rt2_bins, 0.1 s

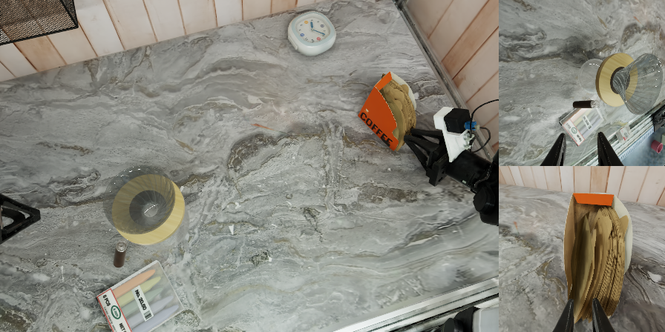R 366 -401 63, 86 37 -36, 39 -92 -2, 18. L 370 266 217, 15 -51 -85, -24 -85 47, 31. Camera 150 2 756, 34 -11 -93, -30 -95 0

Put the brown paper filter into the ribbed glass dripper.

0 131 129 127 128 128 129 207 128 128 128 128 128 128 167
